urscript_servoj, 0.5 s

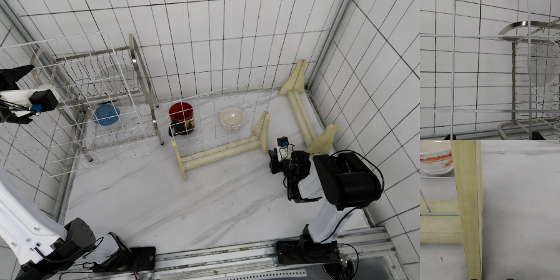R joints 3 103 17 62 -11 -5, 371 -253 41, 88 24 -41, 27 -96 1, 21. L joints 39 81 126 -69 54 102, 295 374 529, 93 -28 -24, -27 -6 -96, 52. Camera -100 0 864, 55 0 -83, -4 -100 -3
servoj([0.0547, 1.7957, 0.2947, 1.0738, -0.1958, -0.0830]) # right
rq_move(197) # right
servoj([0.6855, 1.4182, 2.2025, -1.1959, 0.9362, 1.7730]) # left
rq_move(111) # left

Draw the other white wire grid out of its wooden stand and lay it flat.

servoj([0.1055, 1.9127, 0.3768, 1.1419, -0.1830, -0.0592]) # right
rq_move(132) # right
rq_move(221) # left
